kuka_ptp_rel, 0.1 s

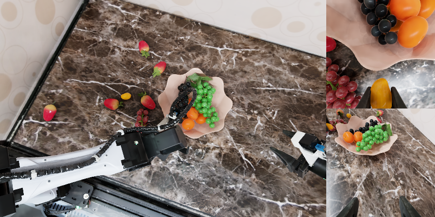R joints -20 94 62 -47 -57 -87, 340 -280 151, 39 75 -53, 92 -37 14, 57. L joints -50 96 57 -30 -14 -31, 258 45 69, 41 -13 -90, -30 -95 0, 25. Camera 156 14 748, 27 9 -96, 33 -94 0

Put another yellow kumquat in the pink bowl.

L: PTP_REL {A1 0.69, A2 -0.33, A3 1.58, A4 -1.84, A5 0.47, A6 1.16}
L: GRIP(21.2)
